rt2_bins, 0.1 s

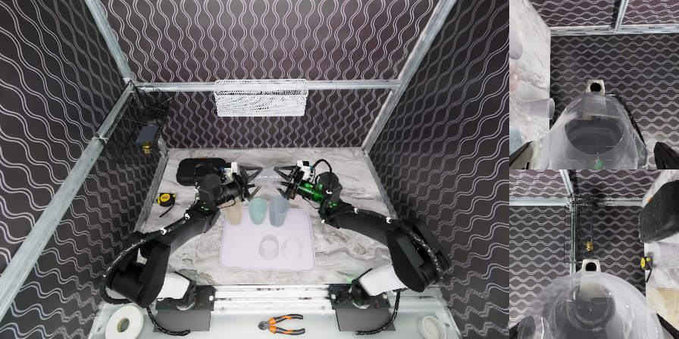R 346 -22 266, 49 87 1, 2 0 -100, 83. L 337 46 269, 50 -87 -1, 0 -1 100, 93. Camera -123 58 881, 63 0 -77, -1 -100 -1

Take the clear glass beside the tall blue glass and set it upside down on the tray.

0 128 128 128 128 128 128 40 128 128 128 127 128 128 15
